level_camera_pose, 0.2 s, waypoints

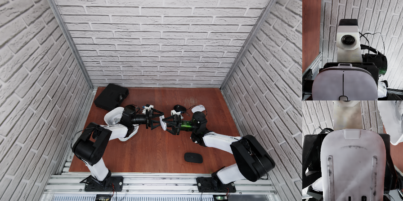R 81 671 382, -99 4 12, 2 98 -19, 56. L 65 670 414, 100 1 4, 0 -98 18, 78. Camera 881, 1 77 63, 100 -1 0
R520668346401504512502598481056 L516667353600501504500402518078

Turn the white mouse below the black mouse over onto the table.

R520668345401504512501598481049 L517669354600501504500402519055
